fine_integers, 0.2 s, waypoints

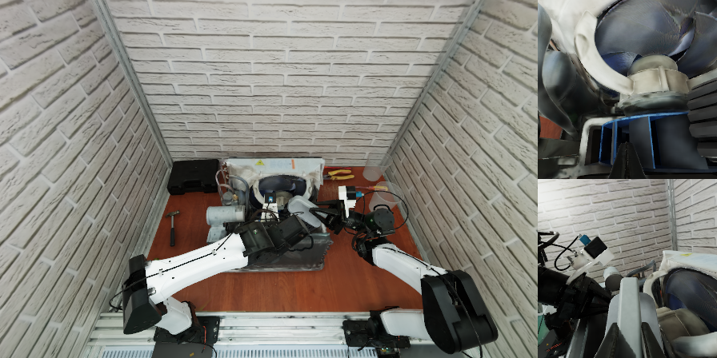R 286 -89 295, 22 96 16, 96 -19 -19, 16. L 267 50 244, 80 3 -60, 3 -100 -2, 0. Camera -95 53 861, 66 0 -75, 2 -100 2
28604,-8908,29459,-12966,-8351,-13064,1645,26665,4996,24419,-27821,-267,-14003,0

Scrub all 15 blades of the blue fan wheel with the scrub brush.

29259,-6556,29865,-12706,-8640,-12757,0,26396,4515,23631,-28099,-13,-13675,0
